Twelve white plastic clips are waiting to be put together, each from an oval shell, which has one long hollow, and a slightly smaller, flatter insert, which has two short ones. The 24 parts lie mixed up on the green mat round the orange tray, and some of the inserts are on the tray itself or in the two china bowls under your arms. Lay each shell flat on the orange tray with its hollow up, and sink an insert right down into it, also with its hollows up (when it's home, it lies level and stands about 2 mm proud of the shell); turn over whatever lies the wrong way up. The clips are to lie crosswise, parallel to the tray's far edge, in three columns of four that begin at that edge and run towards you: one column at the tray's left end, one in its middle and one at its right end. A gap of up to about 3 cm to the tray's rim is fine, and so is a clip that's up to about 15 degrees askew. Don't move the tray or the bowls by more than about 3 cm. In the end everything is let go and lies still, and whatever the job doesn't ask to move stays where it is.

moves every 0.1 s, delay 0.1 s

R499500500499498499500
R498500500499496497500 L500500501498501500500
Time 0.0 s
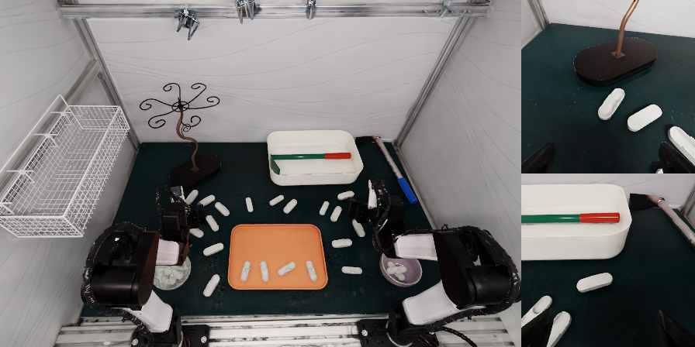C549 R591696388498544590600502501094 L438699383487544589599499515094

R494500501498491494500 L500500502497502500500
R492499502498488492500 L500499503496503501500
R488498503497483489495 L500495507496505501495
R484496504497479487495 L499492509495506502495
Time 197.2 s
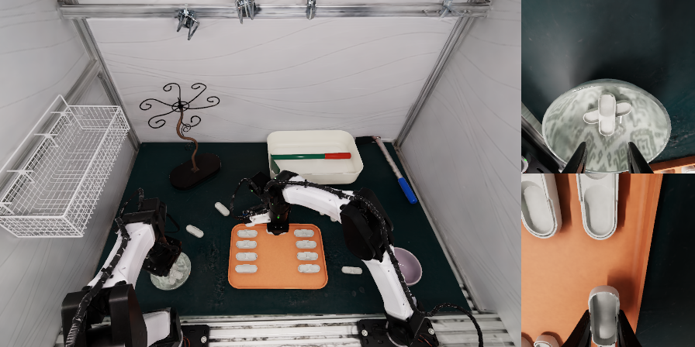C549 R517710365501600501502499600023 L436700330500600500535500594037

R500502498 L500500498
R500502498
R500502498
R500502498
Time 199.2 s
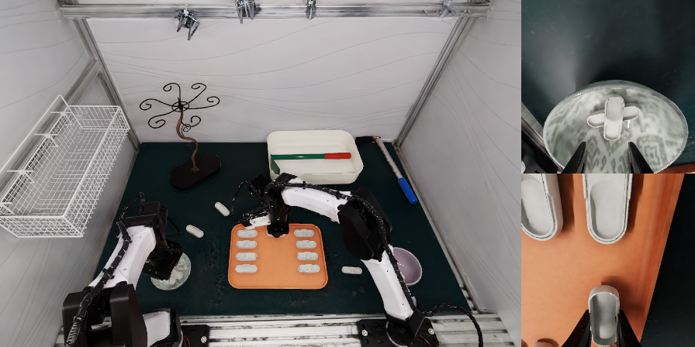C549 R517713364502600500500500600023 L436703328500600499532501595038

R499507501 L500512506
R500505501 L500513506
R499502501 L500513505
L500510506
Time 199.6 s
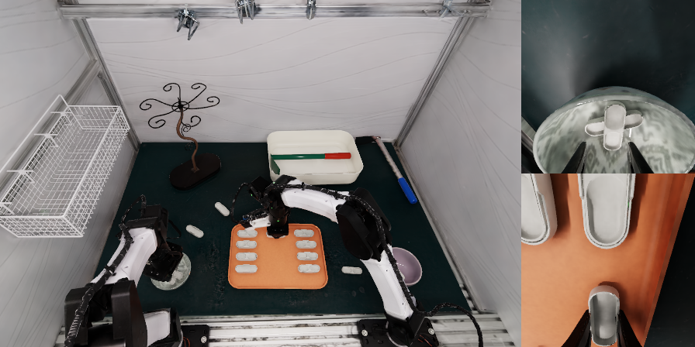C549 R517715364502600500500500600023 L436707328500600499532501595038

L500509506
L500509506
L500509505
L500508505
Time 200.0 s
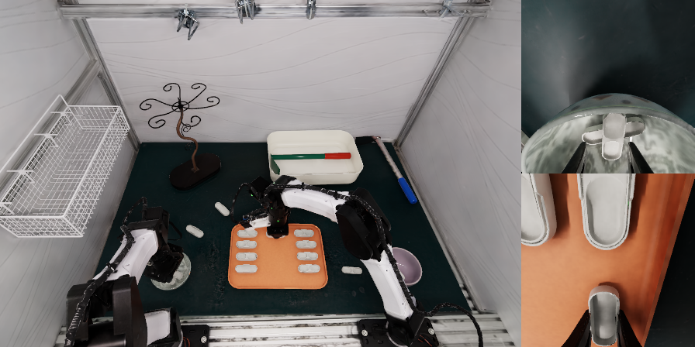C549 R517715364502600500500500600023 L436709328500600499532501595038

L500507505
L500506505
L500505504
L500503504
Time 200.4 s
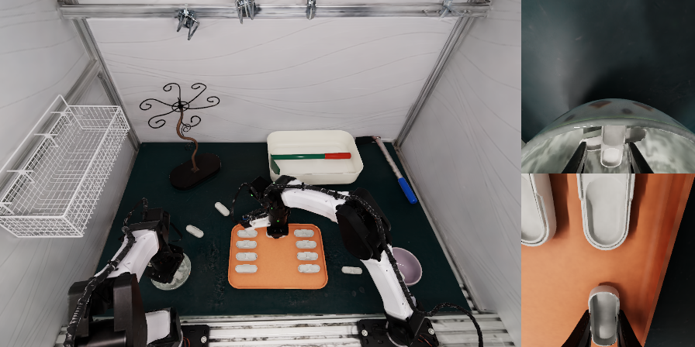C549 R517715364502600500500500600023 L436710328500600500532501595038

L500503503
L500503503
L501502502
L501501502
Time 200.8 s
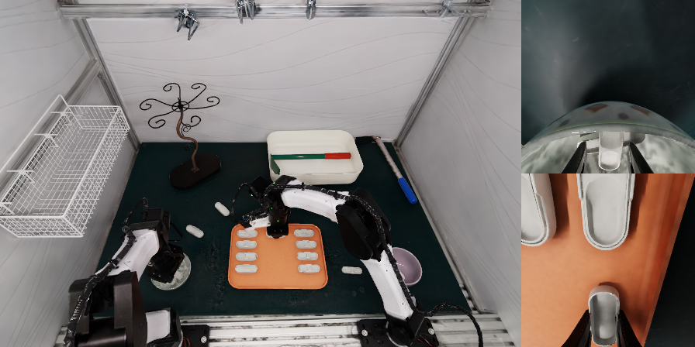C549 R517715364502600500500500600023 L436710329500600499532501595038

hold
hold
hold
hold
R500500501500501500514 L500500500500501500474
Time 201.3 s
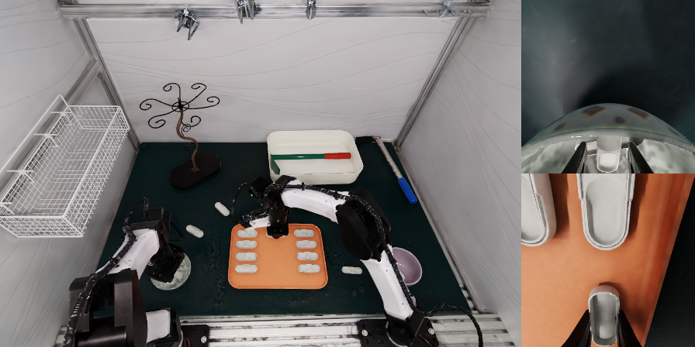C549 R517715364502600500500500600023 L436711329500600500532500595038

R500500501500501500510 L500500500500501500474
R500500501500500500506 L500500500500500500485
L500500500500500500495
L500500500500500500495
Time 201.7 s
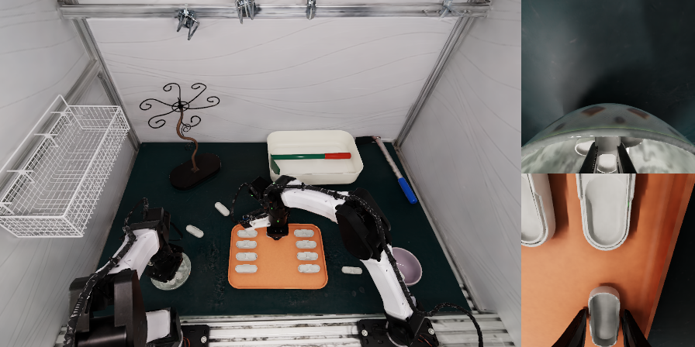C549 R516715364502600500500500600033 L436711329500600500532500595018

L500500500500500500495
L500500500500500500505
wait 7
R501497500 L500497500
R501494500 L500495500
R501487500 L500488500
R502481499 L500480500
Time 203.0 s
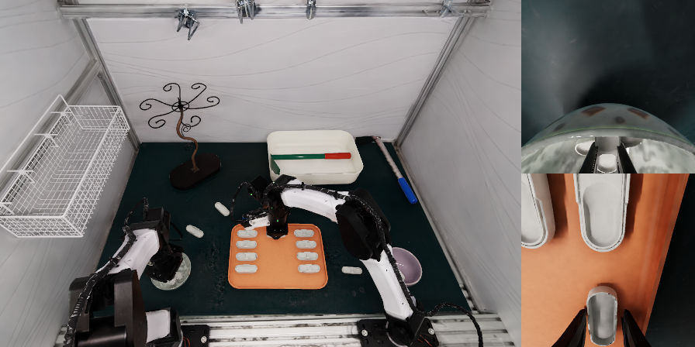C549 R516714365501600500500500600033 L436710329500600499532501595018

R502473498500502500500 L500471501501503500500
R503468498 L501465502502506500500
R505466496500505500500 L504464500501511500500
R507464496500507500500 L507465497499514500500
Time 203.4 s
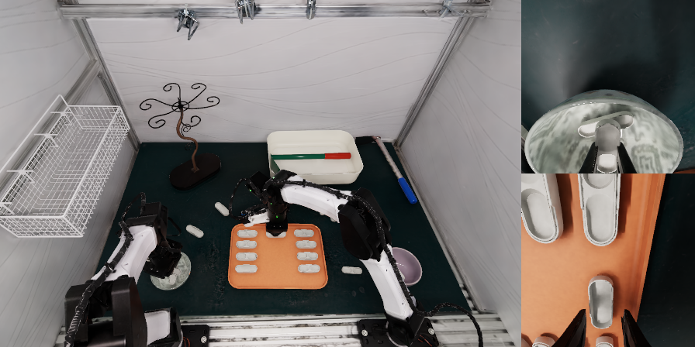C549 R515709365501600500501500600033 L436702330499600501536499593018

R512468493500509500500 L511468495498520500500
R515469493501511500500 L512471495499523500500
R520473491502512501500 L515478495499526500500
R525478490501513501500 L516483496499527500500
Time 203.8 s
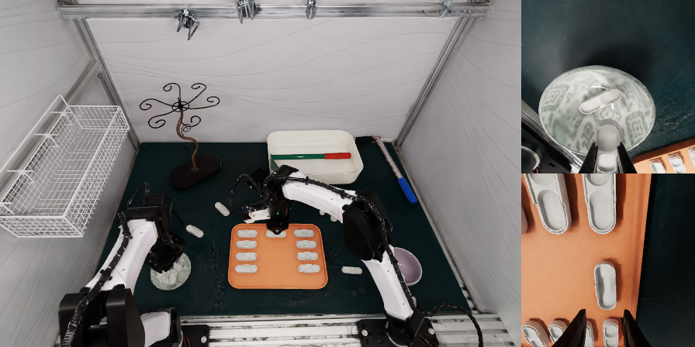C549 R517704363502600499508501600033 L440695330500600500555500583018

R533484488501514501500 L518490498500527500500
R534486490502514502500 L519493500501527500500
R536486489503514502500 L520496501501527500500
R534484490504513503500 L520497502501527500500
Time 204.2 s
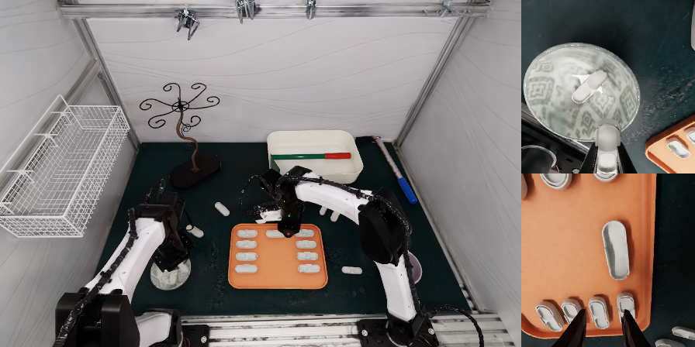C549 R529702358505600496521503598033 L446694330500600499577501564018

R535485491504513504500 L520498503501526500500
R536486490504513503500 L520499505501526499500
R536488490504513503500 L520499506502526499500
R536489489504512503500 L521499508503526499500
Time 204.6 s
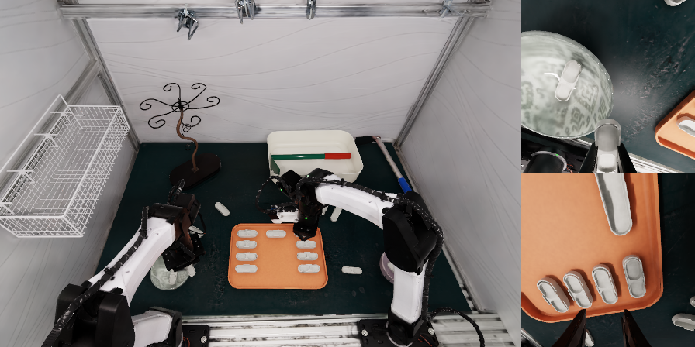C549 R541700355504600497532502595033 L453695329499600497591502541018

R536490488504512503500 L523499509503527499500
R537490488504512502500 L523499509503527499500
R537490488503512502500 L523498510503527498500
R537491488503512502500 L523497511504526498500
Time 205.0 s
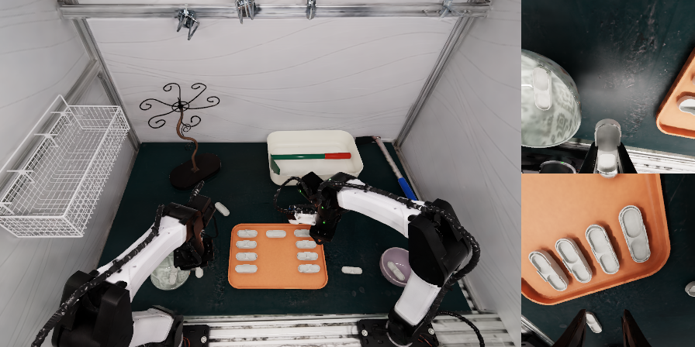C549 R552698351503600497543501590033 L459697329499600497599502514018

R538492487503512502500 L523497511504526498500
R538493485503512502500 L524498510503527498500
R537493485503512502500 L524498510503527498500
R537494485502512501500 L525498511503527498500
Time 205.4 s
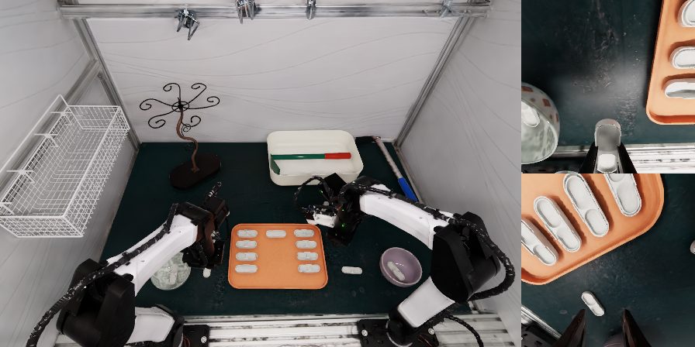C549 R565696347502600498554500584033 L466698330498600497599501487018

R537495484502511501500 L525498510503527498500
R538496482501510501500 L525498510503527497500
R539496480500510500500 L525498510503527497500
R539495480500509500500 L525498510503527497500
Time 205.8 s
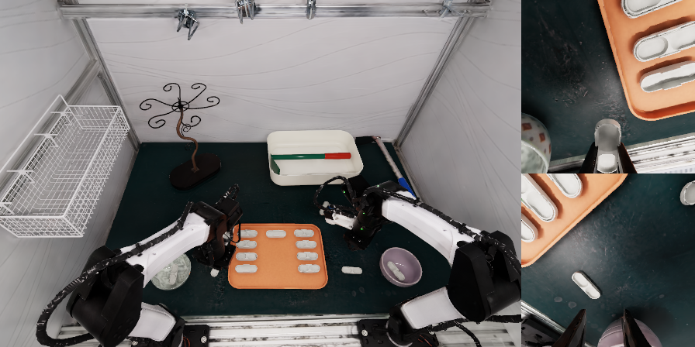C549 R577695344501600500566500576033 L473699331498600497592501460018

R538496479500508500500 L527498510503528497500
R538497478500508500500 L527498510503528497500
R537497477499507500500 L527498509503528497500
R537497477499507500500 L527499509503528497500
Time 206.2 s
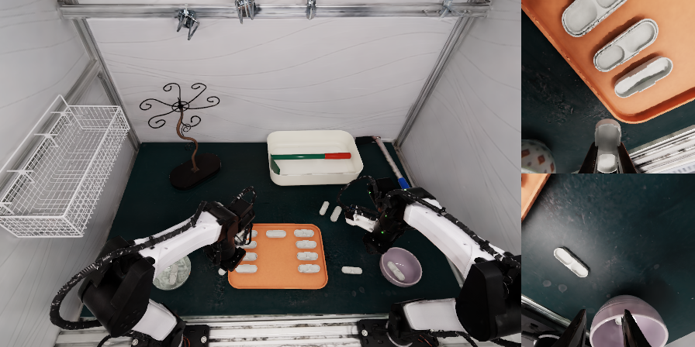C549 R589693340501600500575499566033 L480700331498600498577500436018

R535498478499506500500 L526499509503528497500
R533499478499506500500 L525498509502528497500
R528501479499506500500 L523499509502528497500
R524503481499506500500 L522500509502528497500
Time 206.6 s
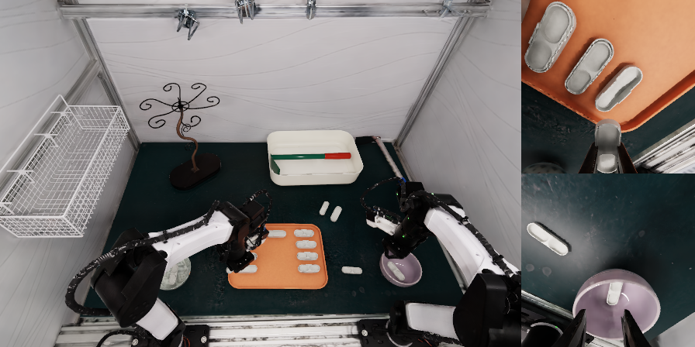C549 R601692336501600500582499557033 L486702332498600498557499418018

R518508483499506501500 L518504508502528498500
R514512485499506501500 L516507507502529498500
R507510489500503500500 L512504507503521497500
R504511494502503500500 L511505507503520497500
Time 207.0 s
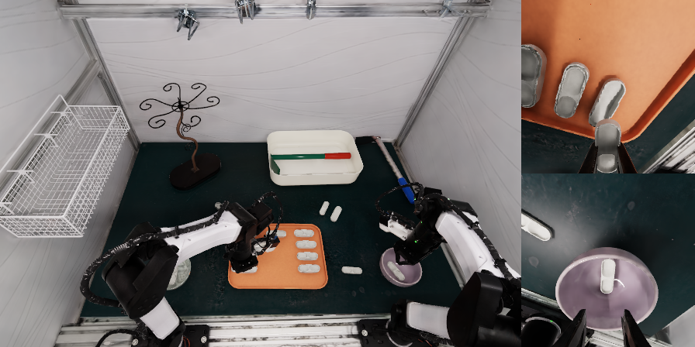C549 R607695331500600497587502549033 L489704332498600498534498406018

R503511497503503500500 L508506506502518497500
R503512497503503500500 L506509504502518498500
R502509498503502499500 L504508502501513499500
R500508500503502499500 L502508502501512500500
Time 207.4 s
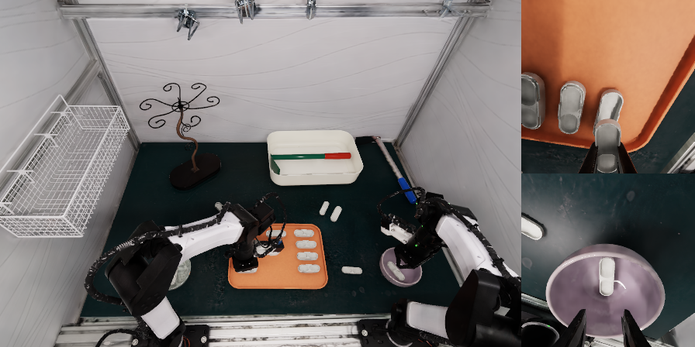C549 R608698331500600497588502547033 L491706333500600499519499402018

R500509499502502499500 L503507502501511500500
R500510498502503500500 L502509502501512500500
R500509498502503500500 L501508501500510500500
R500508498501503500500 L501507501500510500500
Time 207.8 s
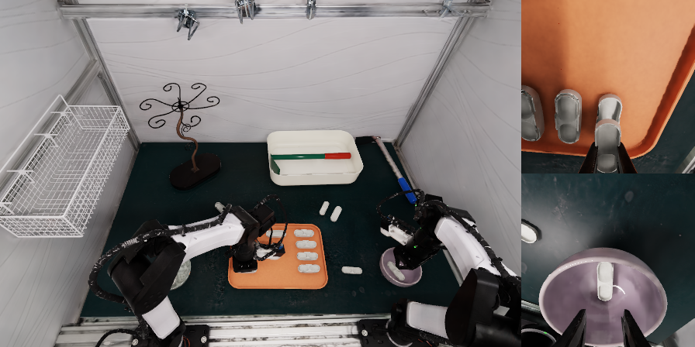C549 R608700331500600498588501547033 L491708334499600500509500400018

R500508498 L502505501501509499500
R499507498 L501504501501507499500
R499506497 L501503501500504500500
R499504497 L502501501
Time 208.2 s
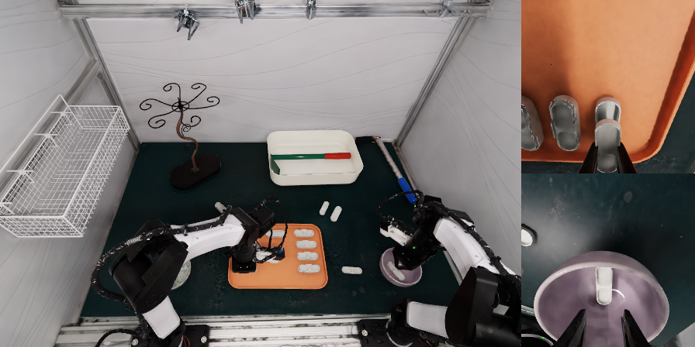C549 R608701331500600499589500546033 L491709334499600500502500400018

R499504497 L502501501
R499504496 L502500501
R499504496 L502500502
R499502497 L502500502
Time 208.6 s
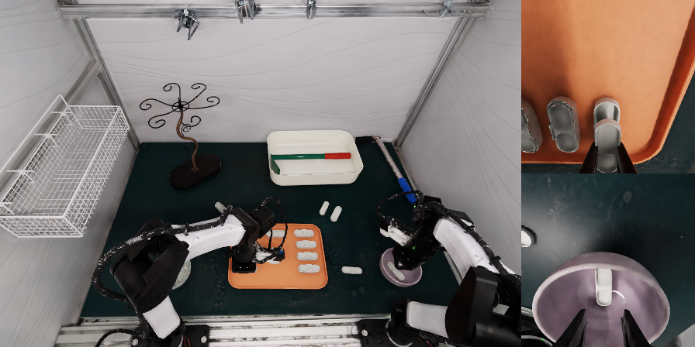C549 R608702331500600498589501546033 L491710334499600500501500400018

L502499501
L502499501
L501498501
L501498502
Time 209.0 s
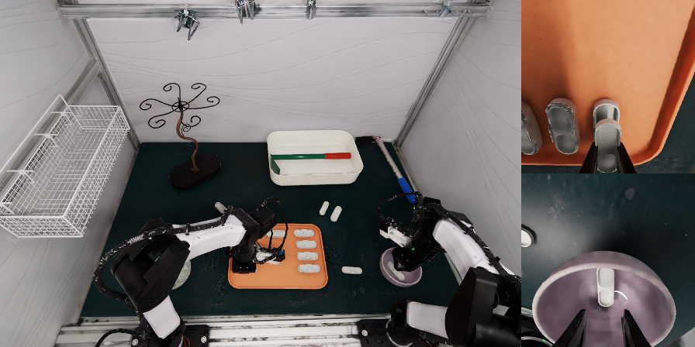C549 R608702331500600499589501545033 L491710334499600499501499400018

L501498502
L501498502
L501499501
hold
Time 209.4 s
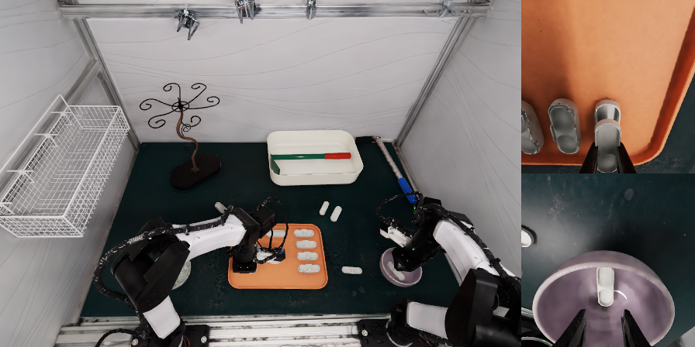C549 R608702331500600499589500545033 L491710334500600500501500400018

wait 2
R500502499 L500501500
R500504499 L500502500
R500507500500499500500 L500503500
R500509501 L500504500
R501510502 L500505499
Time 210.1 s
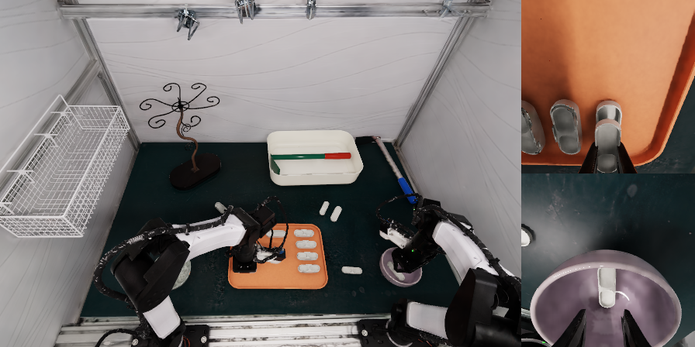C549 R608704330500600499590501545033 L492710334500600500501500400018

R501511502 L499506498
R501511503 L499507498
R500512502 L498508497
R500512502 L498507497
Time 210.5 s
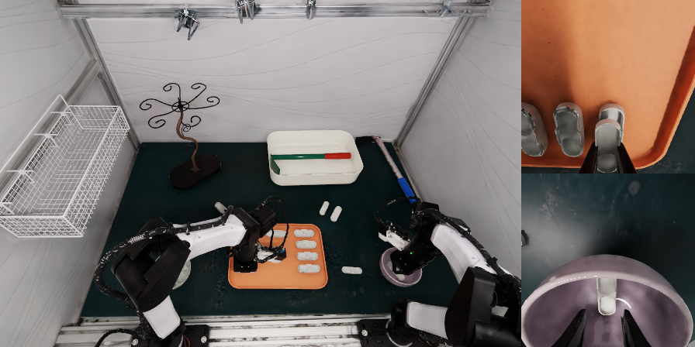C549 R608707330500600499590500544033 L492710335501600501501501400018

R500512502 L497506496
R500509503 L496506495
R500509503 L496506495
R501509503 L496506495
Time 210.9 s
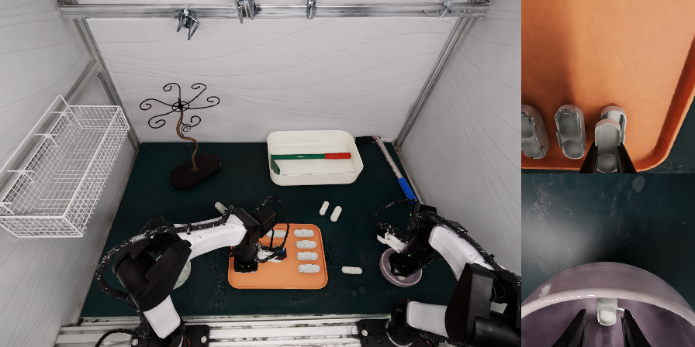C549 R608709330500600499590500544033 L493710335501600501501501400018

R500509502 L496505495
R500508501 L497504496
R500507501 L498502498
R500505501
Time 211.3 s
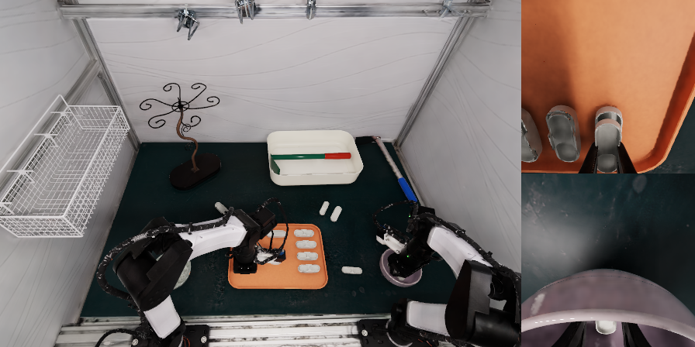C549 R608711330500600500590500544033 L492712334500600500501500400018

R500504501
R500503501
R500503501
R500503500
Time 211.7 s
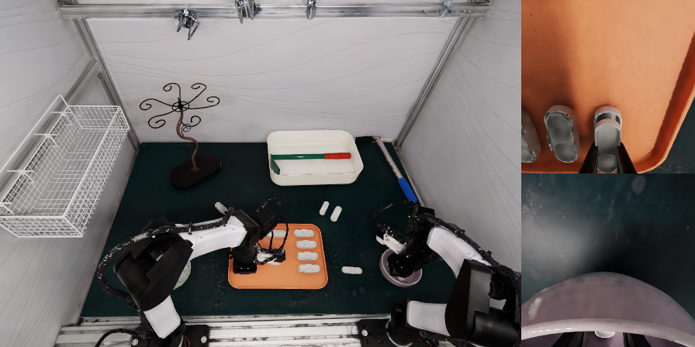C549 R608712330500600500590500544033 L492712334500600500501500400018

R499502500
R499502500
hold
hold
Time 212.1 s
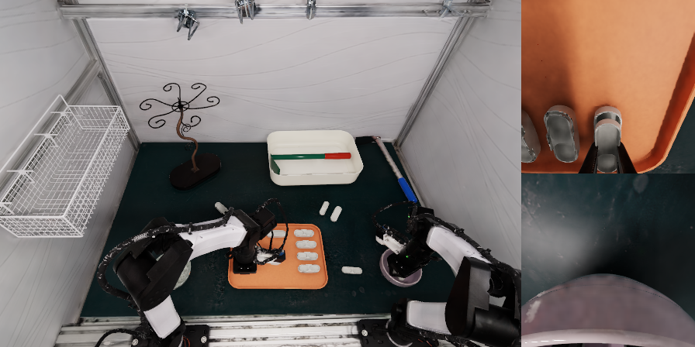C549 R608712330500600499590500544033 L492712334500600500501500400018

hold
hold
R500500500500499500479 L500500500500501500514
R500499500500499500479 L500500500500501500509
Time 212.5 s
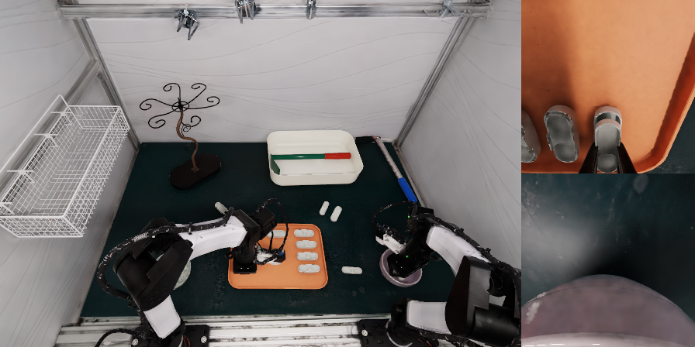C549 R608712330500600499590500545024 L492712334500600500501500400021

R500499500500499500488 L500500500500501500505
R500499500500500500495
R500499500500500500495
R500499500500500500495
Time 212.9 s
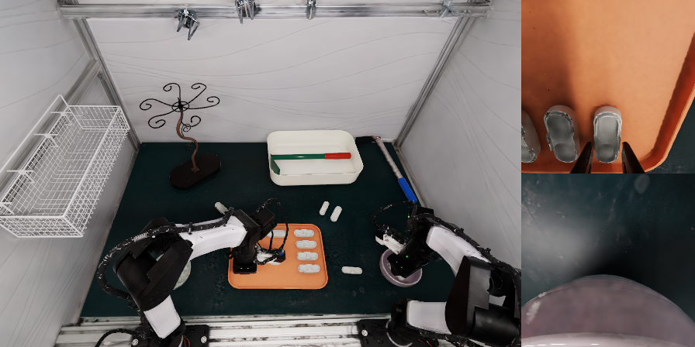C549 R608712330500600499589501545018 L492712334500600500501500400028

R500497500500500500505 L500498500
R500494500 L500496500
R500486500 L500492500
R500478500 L500487500
R501469501 L500480501500498499500
R501464501 L501474504501495499500
R500462498500499500500 L502470508502490498500
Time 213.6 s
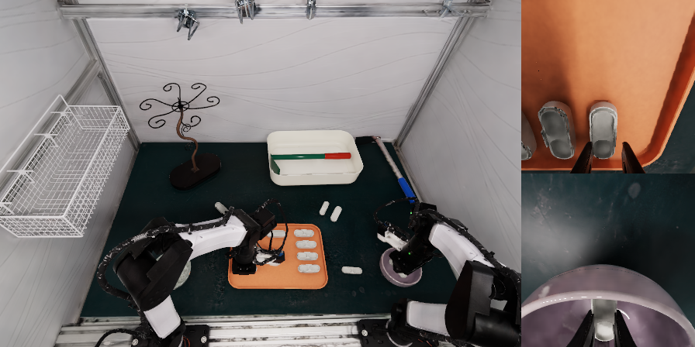C549 R608705331500600500589500545018 L491710333498600498501498400028

R498463495499497500500 L501469510502486498500
R496466494498495500500 L497474513502479498511
R494468495498492500500 L494479515502475498511
R488476497498490500500 L492484518502472498507
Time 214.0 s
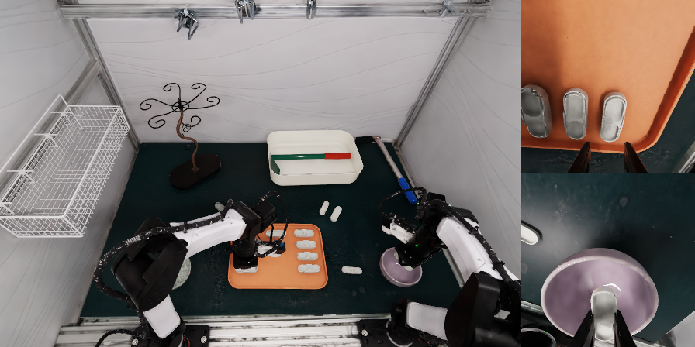C549 R608695332500600500588499548018 L490705336498600499516499401037

R483482500499487500500 L493486521502471498500
R476488503499486500500 L493487525502471498500
R473491506500487500500 L493490527502471499500
R466493511501488500500 L492493527501471499500
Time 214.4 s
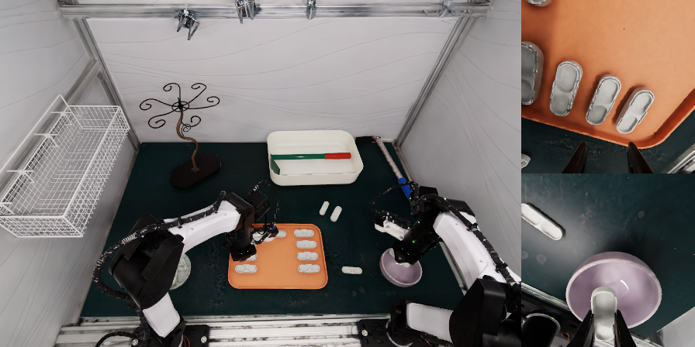C549 R601692333500600499578500562018 L487703343500600500542500409037

R462495514500490500500 L492495526500472500500
R472496512500495500500 L494494519500479500500
R472496514501497500500 L495494519500480499500
R469495516502497500500 L494494519500479499500
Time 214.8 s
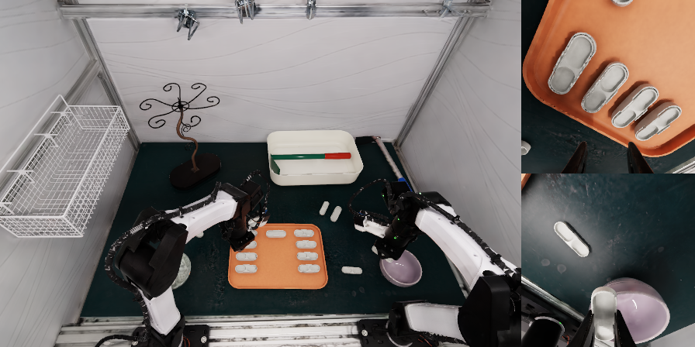C549 R589692336500600497568502573018 L484703350499600500563500423037

R469495517503496499500 L495494518501481499500
R467496519503496500500 L495494520501480499500
R465496520503496500500 L495494520501479499500
R469496519503496500500 L495494520501481499500
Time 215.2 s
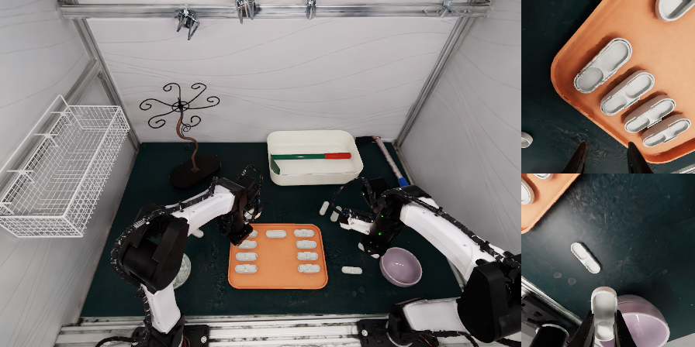C549 R580692339501600497562502579018 L483703355499600500575500434037

R466496520503496500500 L494495520500479500500
R464496519503495500500 L494495520500478500500
R467496518503496500500 L495495519500481500500
R465497518503495500500 L493495519501480499500
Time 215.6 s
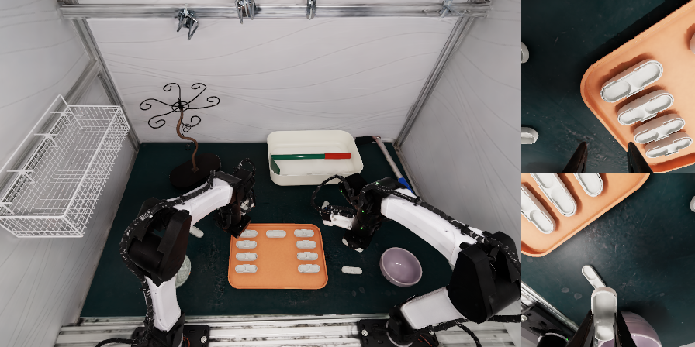C549 R568692344501600497554502584018 L481703361499600500586501449037

R464496519503495500500 L492494520500478499500
R467496518503495500500 L494494518500480499500
R465497518503494500500 L494495520500479499500
R464497517503494500500 L493495519500479500500
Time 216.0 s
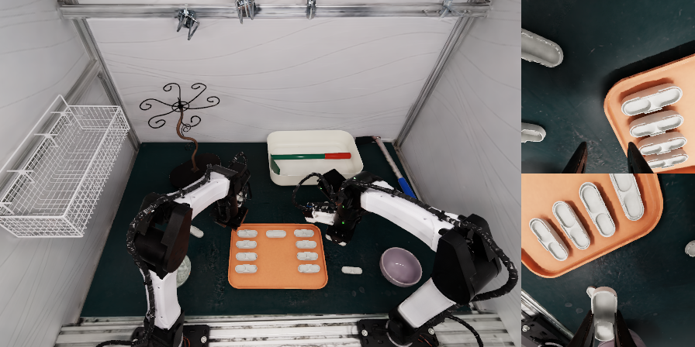C549 R558692348501600498547502588018 L478703366499600500594501465037

R467497516502495500500 L494495517500481500500
R465497516502494500500 L493495519500480499500
R464497516502493500500 L493495519500478499500
R468497514501494500500 L493495518500480499500
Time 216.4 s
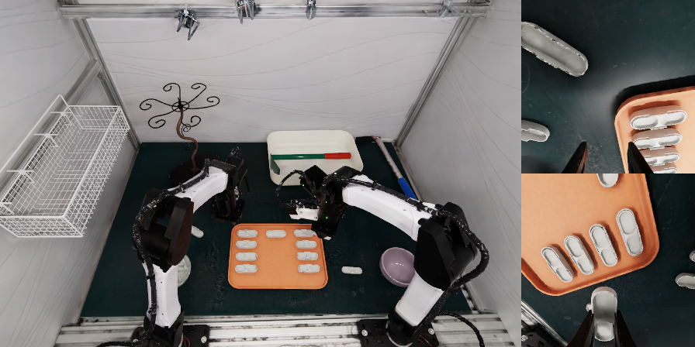C549 R546692353500600499539501592018 L476703371499600500599501483037

R466498513501493499500 L493496519500479499500
R466499512500492498500 L493496519500478500500
R469498511500492498500 L494496517500481500500
R468499511500490498500 L492496519500479500500
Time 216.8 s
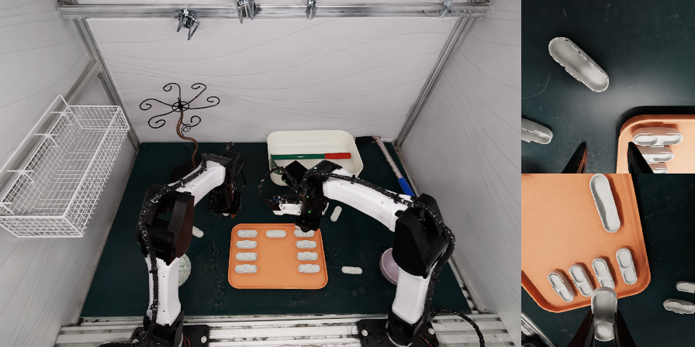C549 R534692358499600500531500595018 L474703377499600501600501502037

R468499511500489498500 L491495520499476499500
R475499508500491498500 L493495517500480499500
R476500507500490498500 L492496517499478499500
R479500505499489497500 L492496515499477499500
